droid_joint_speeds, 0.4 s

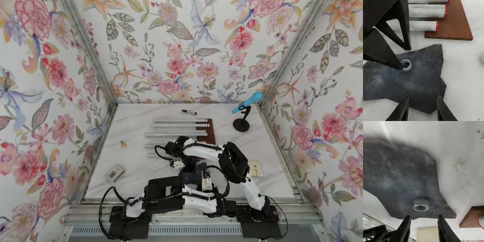R joints 58 130 105 -83 8 -21, 213 -11 37, -5 -33 -94, 99 -15 0, 36. L joints -90 122 78 -51 -53 -97, 139 -53 39, 81 7 -59, 8 -100 -1, 37. Camera -133 63 887, 63 0 -77, -1 -100 0

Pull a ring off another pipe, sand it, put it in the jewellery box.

[0.03, 0.02, -0.04, 0.06, 0.01, 0.01, 0.61, 0.00, 0.00, 0.00, 0.00, 0.00, 0.00, 0.61]
